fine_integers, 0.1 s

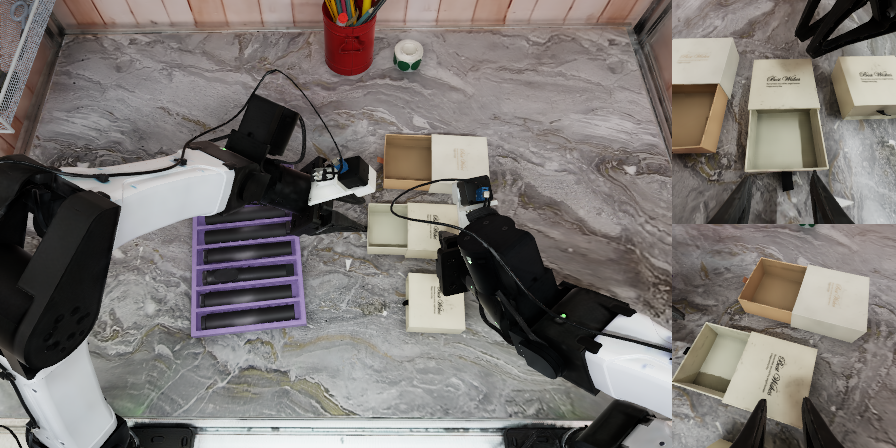R 280 -149 79, 73 17 -66, 22 -97 -1, 27. L 324 -13 62, -6 -83 -56, -100 8 -1, 43. Camera 29 8 693, 40 1 -92, 0 -100 -1
27990,-14934,7899,-27563,-3076,-12543,2719,32442,-1312,6198,15577,-16884,8382,4282

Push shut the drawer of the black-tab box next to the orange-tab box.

28067,-15139,8082,-27573,-2936,-12696,2664,31722,-900,5566,15764,-16742,7930,4288
